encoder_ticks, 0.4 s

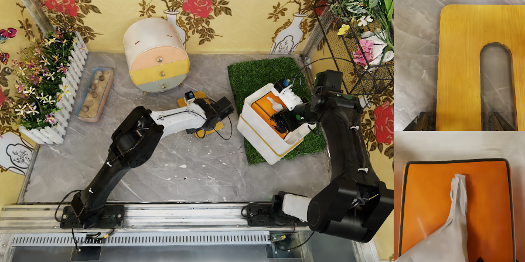R joints -13 74 63 -59 -24 -43, 288 -306 189, 41 31 -86, 57 -82 -2, 78. L joints -53 139 107 -49 -33 -75, 372 -29 17, 51 23 -83, 43 -90 1, 64. Camera -103 -20 846, 46 -2 -89, -1 -100 2
1896,2886,2770,1377,1778,1558,78,1445,3627,3266,1485,1675,1193,64

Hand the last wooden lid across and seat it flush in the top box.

1895,2873,2747,1400,1773,1553,91,1445,3636,3264,1483,1676,1192,30
